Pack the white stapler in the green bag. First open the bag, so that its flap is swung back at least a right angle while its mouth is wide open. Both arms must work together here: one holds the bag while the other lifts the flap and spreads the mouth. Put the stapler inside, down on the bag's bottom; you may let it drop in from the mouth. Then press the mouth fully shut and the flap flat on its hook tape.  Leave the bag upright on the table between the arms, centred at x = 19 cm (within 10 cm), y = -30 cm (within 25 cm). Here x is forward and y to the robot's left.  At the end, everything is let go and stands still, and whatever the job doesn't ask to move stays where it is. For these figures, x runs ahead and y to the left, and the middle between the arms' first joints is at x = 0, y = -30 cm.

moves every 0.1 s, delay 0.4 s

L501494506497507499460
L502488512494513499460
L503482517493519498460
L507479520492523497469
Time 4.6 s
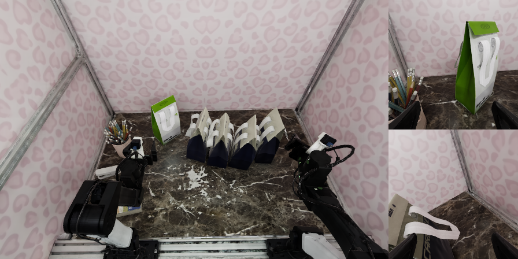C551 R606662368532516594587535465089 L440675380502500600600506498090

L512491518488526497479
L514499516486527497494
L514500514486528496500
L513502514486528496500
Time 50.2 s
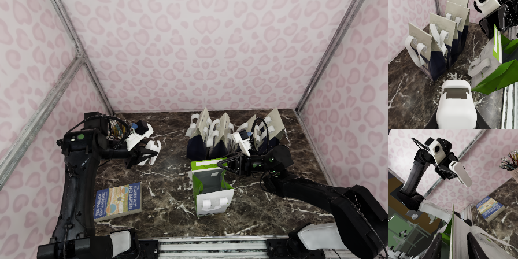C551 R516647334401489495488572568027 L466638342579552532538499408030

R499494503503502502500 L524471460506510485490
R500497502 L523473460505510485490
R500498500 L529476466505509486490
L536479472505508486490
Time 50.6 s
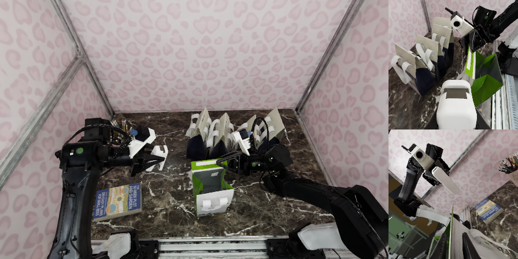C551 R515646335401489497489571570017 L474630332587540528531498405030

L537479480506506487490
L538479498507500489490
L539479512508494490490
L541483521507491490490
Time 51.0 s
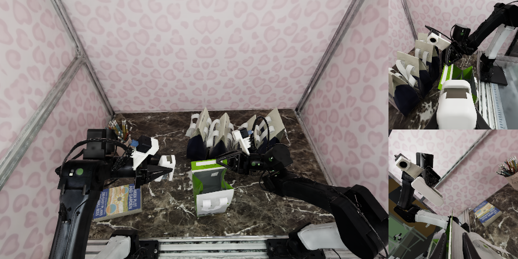C551 R515645336401488498490570571017 L483625320594529517519495402030

L539484525507489490490
L535482525509488489490
L529481523509488489490
L523480519510489489490
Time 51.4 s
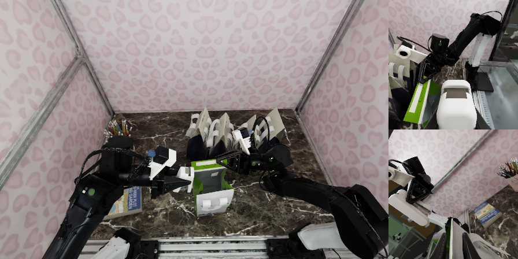C551 R515645336401487498490569572017 L496625312598522504506494400030

L516479516510490489490
L511479513510491489490
L508482512509492490490
L506483510509493490490
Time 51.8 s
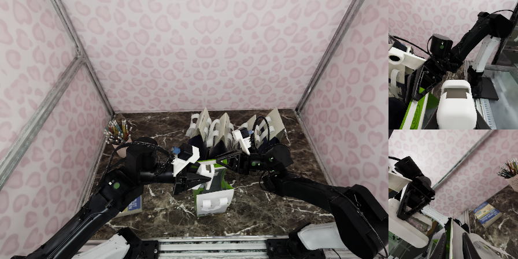C551 R515645336401487498490569572017 L509629316598521506508491401030

L505483509508494491490
L504483507508494491490
L504482507508495491490
L504482506508495491490
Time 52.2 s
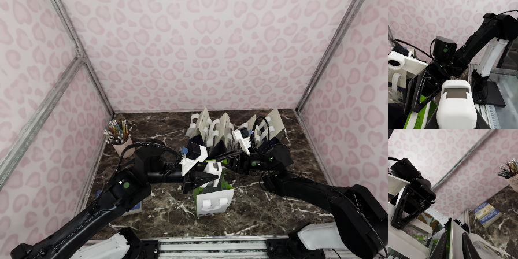C551 R515645336401487498490569572017 L514630318598519509511493401030

L502481506508495491490
L500480505508495492490
L498478505507495492490
L498478505507495492490
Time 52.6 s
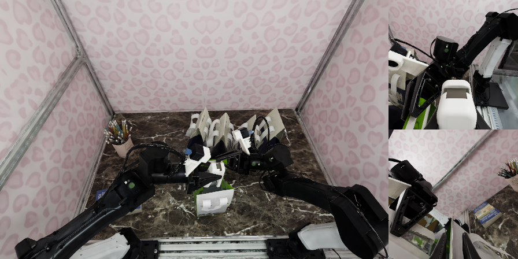C551 R515645336401487498490569572017 L516632319598517510511493401030

L498478505507495492490
L497477505507495492490
L497479503507496492490
L497482501506497493490
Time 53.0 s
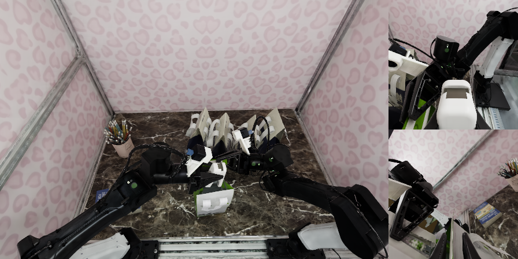C551 R515645336401487498489569572017 L517632319598517510512494401030

L498487500504499495490
L499493501502499498490
hold
hold
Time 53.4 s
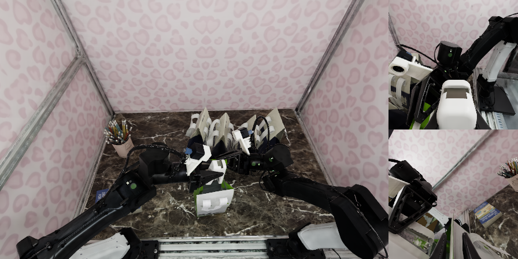C551 R515645335401487498489569572017 L517629320598513514515497401030

hold
hold
L501509500
L501516501
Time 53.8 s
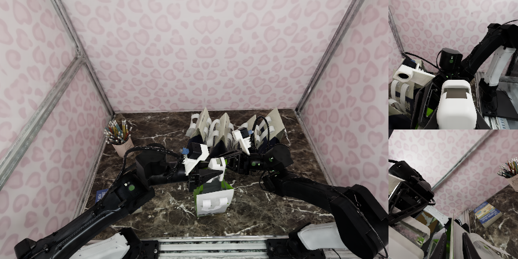C551 R515645335401487498489569572017 L517627320598509516516499401030

L501524501
L500526501
L500522500
L499518499
L499508499503501498490
L499501499503500498490
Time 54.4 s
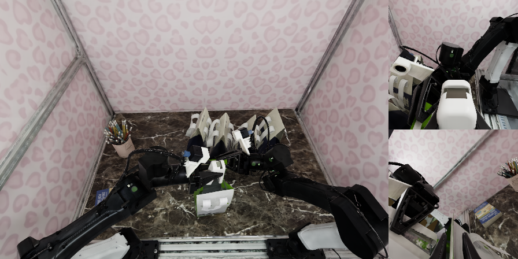C551 R515645335401487498489569572017 L517632321598511516516498401030

L499495500503500497520
L499496499502501498520
L499499500501500499514
L499504499
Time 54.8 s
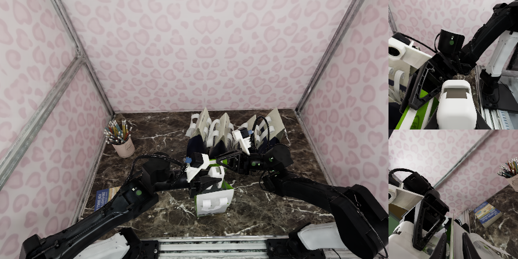C551 R515645335401487498489569572017 L517640321598513516516497401030

L500506498
L500506499
L500506500
L500504500
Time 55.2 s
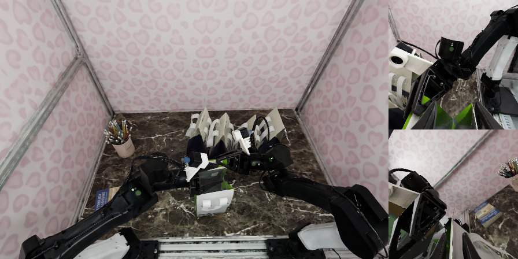C551 R515645335401487498489569572017 L517637321598508516516500401049

L485502498499499502500
L470500496499499504500
L460499494499498504500
L458500492498499506500
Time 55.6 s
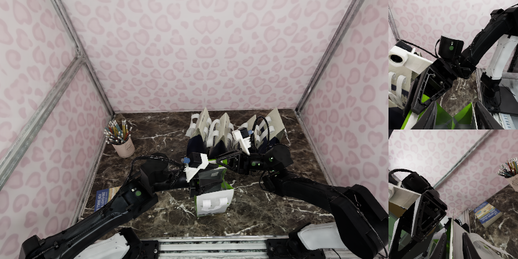C551 R515645335401487498489569572017 L517638321598509516516499401049

L459505490497500507500
L461508491495500508500
R500500500500500500515 L463513488496500507540
R500500500500500500515 L465518485497501506540
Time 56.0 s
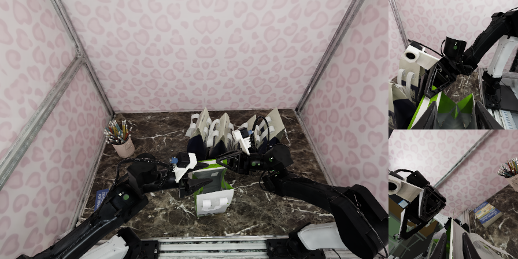C551 R515645335401487498489569572017 L507635320598508520520501402049

R500500500500500500508 L471521484497502505520
R509501500 L481534486496502505500
R517503501 L491546487495503505500
R524503500 L495550489495502504500
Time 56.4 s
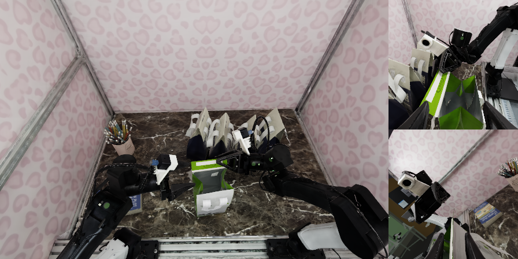C551 R515645335401487498489569572027 L494637320595514526526500404078

R528501500 L495546492498499503500
R528499497503499501500 L494543495499498502500
R527497495504499501500 L494539497501497502500
R524494495510497496518 L496523501502497501500
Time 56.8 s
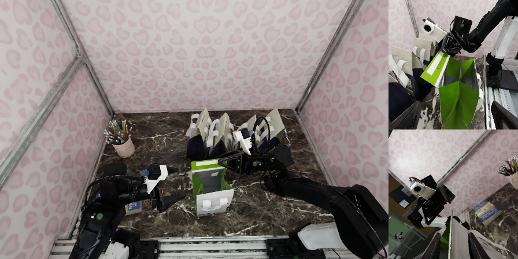C551 R517646336401488498490570570032 L487647317594518527528500404088

R521492495516496491518 L498508502503498500500
R515489496521495488510 L499498504504499500500
R510488498524495486500 L499497504
R507496500522495484500 L499499503
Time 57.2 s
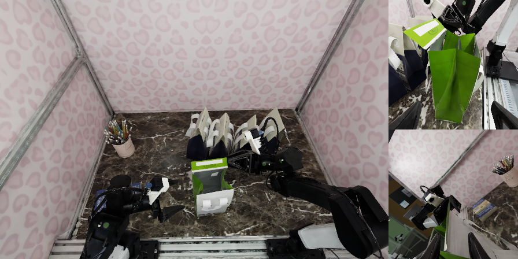C551 R525648337401488499491571570032 L485661314594521528529497404088

R508506501519495482500 L499500503
R510508500520496480500 L499500502
R511504498524495478500
R513502495526494476500
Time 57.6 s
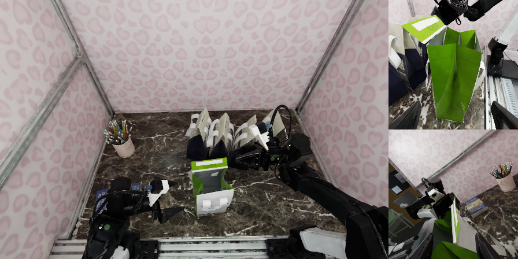C551 R530641337400498494494555583049 L485663314594521529530498405088

R515501492528494475500
R514503487523494479500
R515505485521493480500
R514507486518494481500
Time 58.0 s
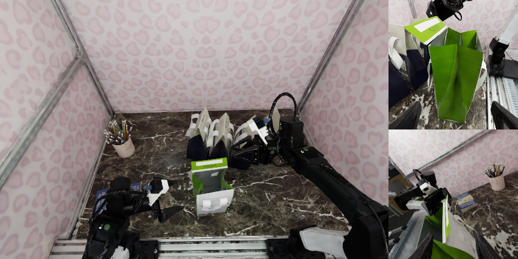C551 R530641342401511494500544590049 L485663315593520530530500405088

R511507490513496485500
R510504494513496486500
R509500497514496486500
R508498499513497488500
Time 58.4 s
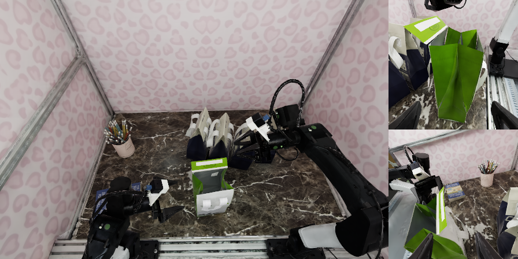C551 R532638342405530496502520598049 L485663315593521530530500405088

R505499497508497492500
R503502495503498496500
R502501495
R501499496
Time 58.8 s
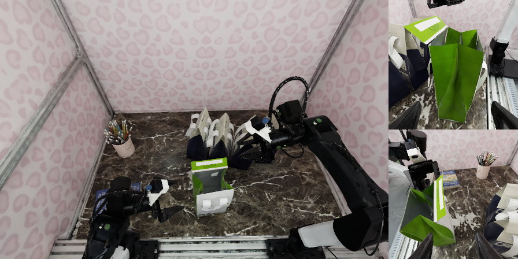C551 R535638342410543499501505600049 L485663315593521530530500405088

R501499496
R500498496
R500498498
R500497499
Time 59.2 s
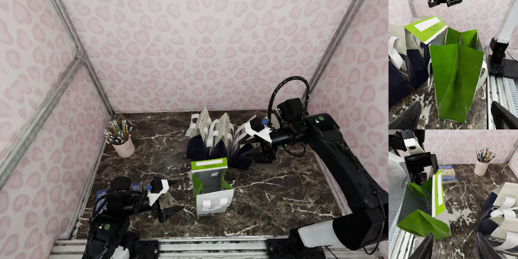C551 R536639342412548500500500600049 L485663315593521530530500405088

R500497499
R500498499
R500498500
R500499500
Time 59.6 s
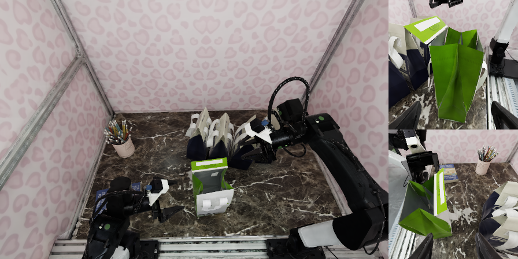C551 R536639341413549499500501600049 L485663315593521530530500405088

R500498500
R489501510501500499500 L510500502499496500500
R479503521501499497500 L520501505499492500500
R475505527501500496500 L523500507500490499500
R470512525500499494500 L518500515500487498500
R466517517500498493500 L512497522501485498500
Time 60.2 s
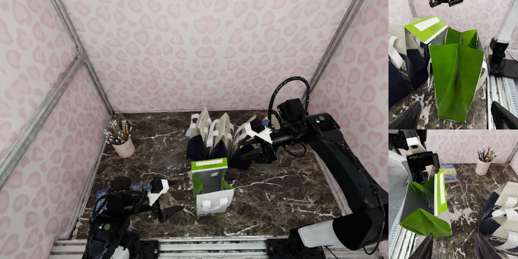C551 R536639341413548499499500600049 L485663315593521530531500405088

R467515510500497493500 L510497520501488498500
R469515507500497494500 L509497517502492498500
R473514506501498494500 L506495516502494497500
R475513505501498495500 L506495513502495497500
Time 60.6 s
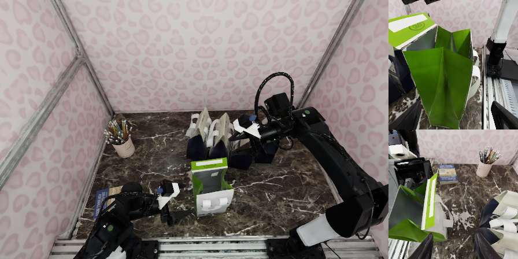C551 R527640346414551495494499600049 L493664313593523530531499405088

R478512505501498495500 L505494510502497497500
R484510506501500496500 L505493507503498496500
R491508507501501497500 L507493506503502496500
R495506506500502498500 L509494506503506496500
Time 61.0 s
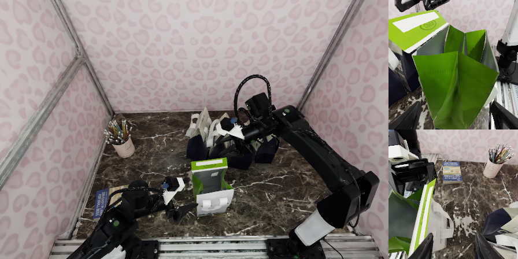C551 R516644345417555488486500599049 L495665317590525536537498407088

R497505507 L511495504502508497500
R497505507 L511493501503512496500
R498504506 L512488498505515496500
R498504506 L512484497507517495500
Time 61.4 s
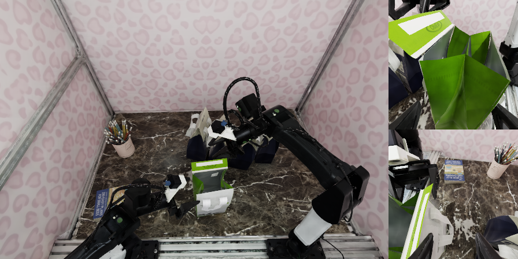C551 R512645345419557486483499598049 L496665319590524536538498408088

R498503505 L512481496508516494500
R498502503 L509480495508512494500
R499501502 L506481495508508495500
L504481496508505495495
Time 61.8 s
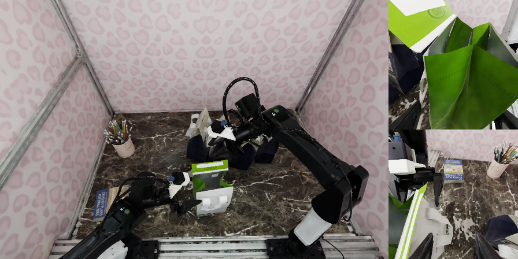C551 R512646346419558487483500599049 L499669321593527526529493405088

L503482499507503496495
L502484500506502496494
L502485500506501496494
L501488500505501497494
